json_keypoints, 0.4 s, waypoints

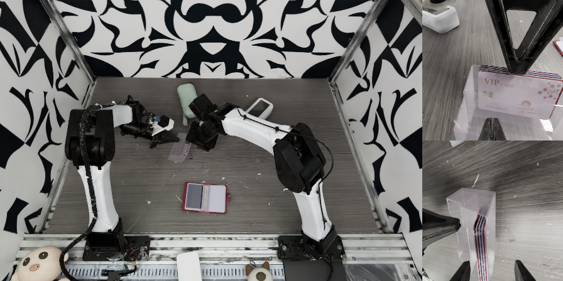R 346 74 79, 12 43 -89, -23 -86 -45, 41. L 379 144 52, -7 -91 -41, -100 8 -1, 0. Camera -93 18 839, 51 -1 -86, 0 -100 1
{"right": {"points": [331.8, 21.7, 186.4, 353.2, 100.3, 93.2, 339.0, 47.4, 65.5]}, "left": {"points": [387.3, 253.0, 101.6, 369.1, 144.8, 51.9, 389.1, 143.2, 52.1]}}

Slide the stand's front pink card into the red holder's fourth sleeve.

{"right": {"points": [334.8, 32.2, 161.0, 353.8, 108.1, 65.2, 339.3, 55.7, 39.6]}, "left": {"points": [384.6, 255.1, 84.7, 364.5, 152.4, 25.2, 384.4, 150.6, 24.9]}}
